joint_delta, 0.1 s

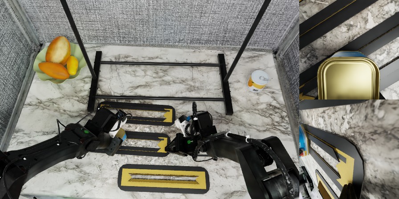R joints 19 97 35 -3 -43 31, 252 -100 14, 7 73 -68, -1 -68 -74, 0. L joints -36 91 48 -24 0 -1, 273 106 38, 31 -22 -92, -58 -81 -1, 54. Camera -42 -30 893, 50 0 -87, 1 -100 0

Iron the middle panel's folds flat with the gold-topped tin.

R505515491470548502500 L444563519479487435489
